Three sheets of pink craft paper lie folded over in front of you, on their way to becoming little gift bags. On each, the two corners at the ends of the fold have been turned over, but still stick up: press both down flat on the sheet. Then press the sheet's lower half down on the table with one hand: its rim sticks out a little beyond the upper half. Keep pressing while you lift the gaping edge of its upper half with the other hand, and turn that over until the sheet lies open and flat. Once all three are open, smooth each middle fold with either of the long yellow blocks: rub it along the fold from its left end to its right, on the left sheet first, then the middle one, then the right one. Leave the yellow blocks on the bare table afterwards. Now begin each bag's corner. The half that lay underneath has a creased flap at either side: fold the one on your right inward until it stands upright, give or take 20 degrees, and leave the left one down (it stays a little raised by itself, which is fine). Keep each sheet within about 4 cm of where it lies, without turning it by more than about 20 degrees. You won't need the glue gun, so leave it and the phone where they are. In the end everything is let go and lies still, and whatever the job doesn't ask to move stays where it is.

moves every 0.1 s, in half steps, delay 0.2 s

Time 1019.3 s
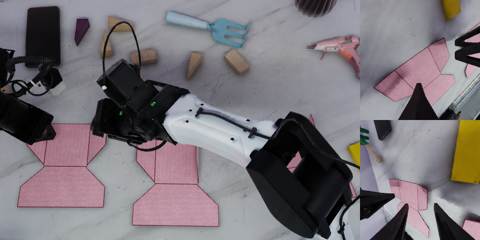C568 R466703329445582515583556498048 L439703325542591498579463452000

L501496503
L501496503
L501496503
R497516501 L501514498
R495532502503498502500 L501534494
R495536502 L501546494
R497538498 L501554494
R497528496 L497552496
R499516497 L496554495
R500512496 L495542493
R501512494 L498530495
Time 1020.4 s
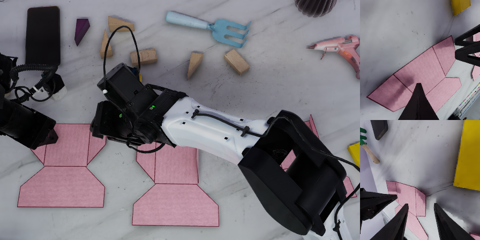C568 R465706330444581516582557499048 L439709325542591500579464451000

R492514493 L500522496
R481514494 L501520494
R472510493 L500520491
R464498496 L501520489
R467484493 L501518489
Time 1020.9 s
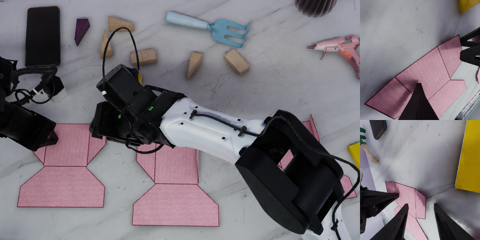C568 R464708330444581516582557499048 L439711325542591501580464451000

R473478494 L501518489
R475472495 L501516489495504502500
R473470494 L501518489495504502500
R472476493 L500518488495504502500
R473484491 L500516488495502502500
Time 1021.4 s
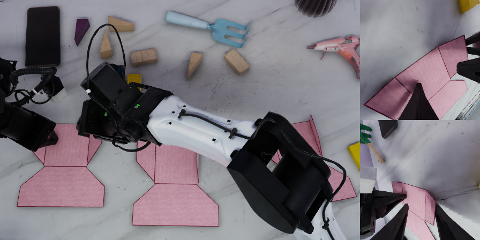C568 R458704330443581517582557501048 L439711325542591501580464452000

R477494492 L500516488495502502500
R480498491 L500516488495502502500
R486500492 L500518488495504502500
R489498491 L500518488495504502500
R491498492 L501518489495504502500
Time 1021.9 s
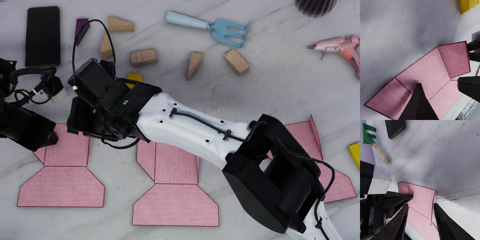C568 R454702330444581517582557500048 L439711325542591501580464452000

R492496493 L501516489495504502500
R492496493 L500518488495502502500
R492496493 L499516490495502502500
R508486493 L500518488495502502500
R526476494 L500518488495504502500
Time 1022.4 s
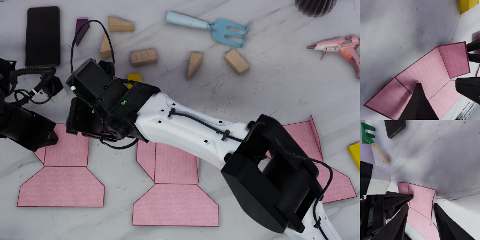C568 R453702330444581517583556500048 L439711325543590501579463452000

R531452494 L508488498495504502500
R532422495 L518458505495504502500
R521414500 L515450506496502503500
R512422502503500506500 L513448505
R508442507503500506500 L505456498
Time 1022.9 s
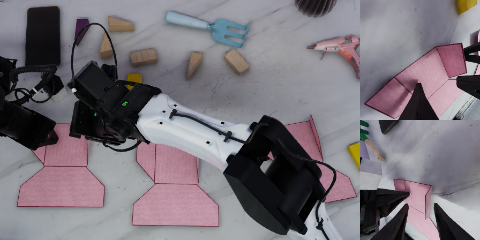C568 R456701328447584515584554499048 L439710326543591500579463451000

R509458505 L502456497
R509462505 L503452504
R508460507503500506500 L502450505
R505462507503500506500 L503450506
R505468507503500506500 L503456504
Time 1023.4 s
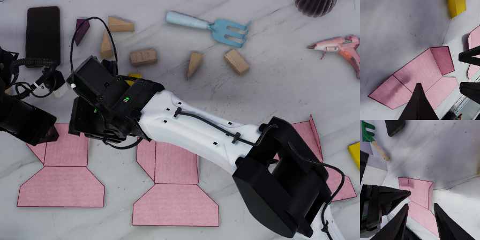C568 R457697328447583515584554499048 L440706325542591497579461452000

R504486505 L503462504
R502504501 L503468504
R501514498 L503470506
R500514496 L502470508
R501514498 L502474508
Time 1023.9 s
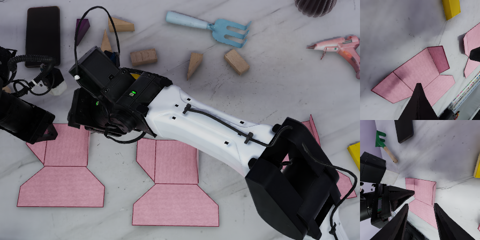C568 R457691329444581517582557499048 L440704325542591497579461452000

R501514498 L503484504
R501512498 L501496498
R501510498
R500508500
R497506501
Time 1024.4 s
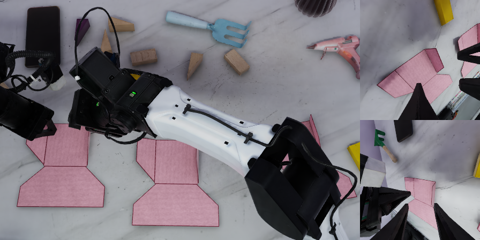C568 R457692329444581516582557500048 L441700326542591499579463451000

R497506501
R498506499
R500506500
R500506500
R500506500
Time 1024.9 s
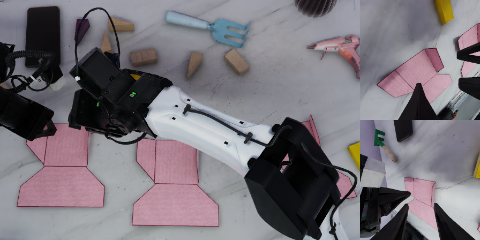C568 R457692329444581517582557500048 L440700326542591499579463451000

R500506500
R500506500
R500506500
R500506500
R500504500
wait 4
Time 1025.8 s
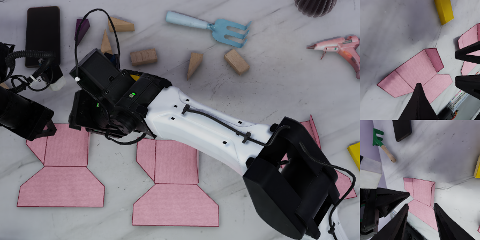C568 R457693329444581516582557500048 L440700326542591499579463451000

R528494495501498494500 L498486499507502513540
R557492493502498488500 L497470498514504524540
R581490486503496483500 L497454498521504532531
R596470488505496482500 L491446495525502537507
R596446492511496485500 L486450492523500541500
R593442493512494486500 L481458489519500543500
R595454489512494484500 L481476489512498532500
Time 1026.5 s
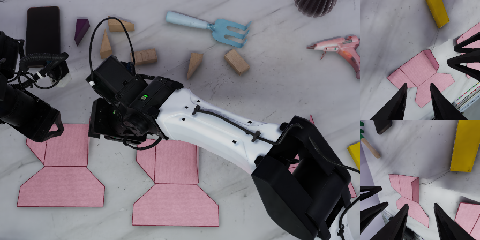C568 R468697326452587513588548500048 L442692326528596509581481444045

R598466489509494480500 L480490491504496521500
R600474485507494479500 L481500494500494512500
R602474486507494479500 L485502494498494508500
R603472484507494479500 L490502494497496505500
R603470484507494479500 L492502493
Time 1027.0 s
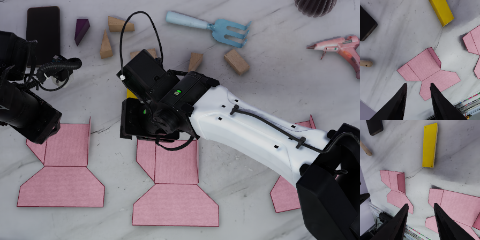C568 R485692324461591514592539505048 L440688326514598516582498443045

R603470484507494479500 L496502495
R604472483507494476500
R604474483507492476500
R605476481505492475500
R606478479504492477500
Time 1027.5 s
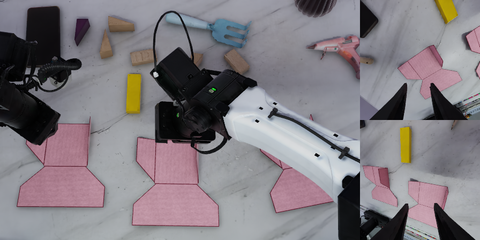C568 R502689322471595515596528508048 L439688325512598515583499444045

R607480478504492477500
R607480478502492476500
R605478477503492474500
R577482481504494481500
R572484478503494483500
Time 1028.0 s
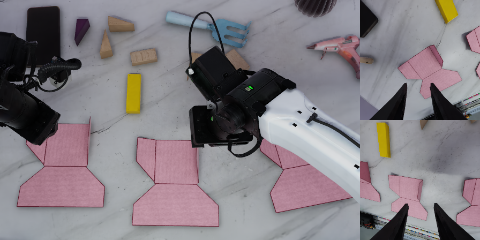C568 R519687320482597515598516512048 L439688325512598515583499444045

R569486479501494482500
R571484480501494482500
R555484483501496487500
R549484482501496489500
R545486482501496489500
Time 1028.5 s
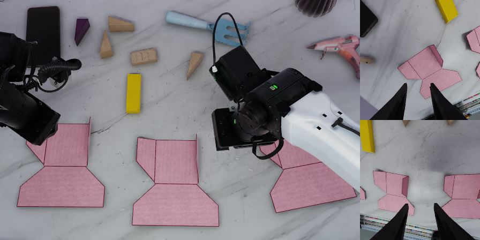C568 R530686319489598515599508515048 L439688325512598515583499444045

R546486484501498489500
R543484485501498489500
R540484486500498491500
R538486482500498491500
R538486482500498491500
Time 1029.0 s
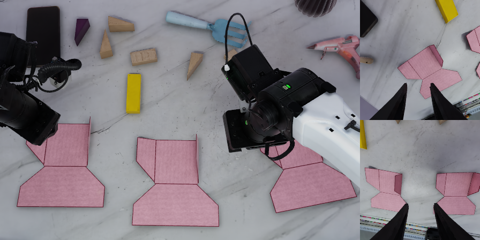C568 R535685318493599515598505517048 L439688325512598515583499444045

R535486483500500491500
R531488485502500492500
R526488487501500494500
R521490487
R519488487
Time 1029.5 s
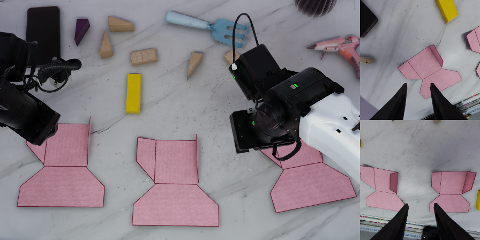C568 R538684318495599514598502518048 L439688325512598515583499444045

R519488487
R519488487
R516490488
R509496492
R505500496
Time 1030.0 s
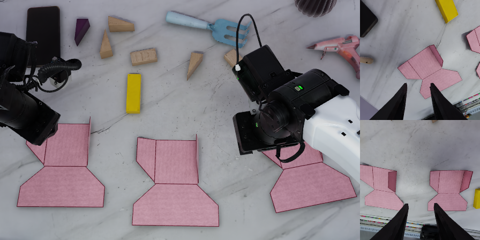C568 R540683317496599515598501518048 L439688325512598515583499444045

hold
hold
hold
hold
hold
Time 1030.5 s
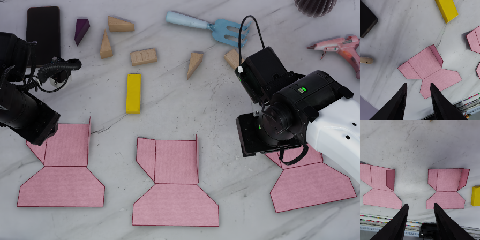C568 R541683316497599515598500518048 L439688325512598515583499444045

hold
hold
hold
hold
hold
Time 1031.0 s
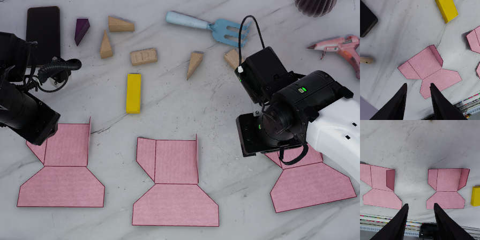C568 R541683316497599515598500518048 L439688325512598515583499444045

hold
hold
hold
hold
hold
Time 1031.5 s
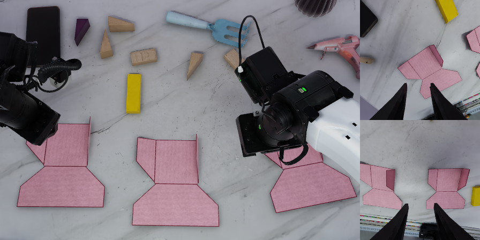C568 R541683316497599515598500518048 L439688325512598515583499444045

done
